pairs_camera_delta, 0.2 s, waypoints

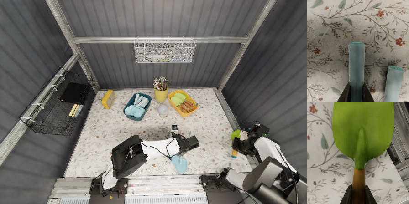R 511 287 721, 12 47 87, 85 41 -34, 21. L 123 265 754, -3 16 99, 100 1 3, 19. Camera 799, -1 -63 -78

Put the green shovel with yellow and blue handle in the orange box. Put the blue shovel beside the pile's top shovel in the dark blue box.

R: position x=-12 y=-40 z=-28 rotation rx=+0.4 ry=-0.1 rz=-0.2 grip=-21 | L: position x=-2 y=-50 z=-57 rotation rx=+0.0 ry=+0.5 rz=-1.4 grip=-19
